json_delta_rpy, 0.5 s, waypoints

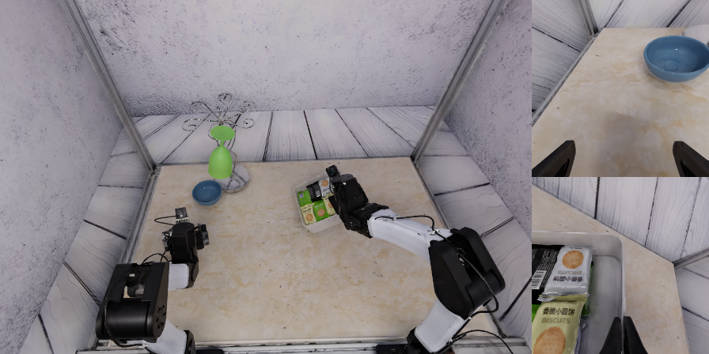R 458 -191 162, 83 -23 -51, 9 -84 53, 2. L 379 355 77, 84 29 -46, 27 -96 -12, 86. Camera -122 72 898, 66 0 -75, -2 -100 -2

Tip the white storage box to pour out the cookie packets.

{"right": {"position": {"x": 3.7, "y": 2.6, "z": 5.4}, "rotation": {"roll": -2.1, "pitch": -0.4, "yaw": 2.0}, "grip": 0.00}, "left": {"position": {"x": 0.1, "y": 0.0, "z": 0.1}}}
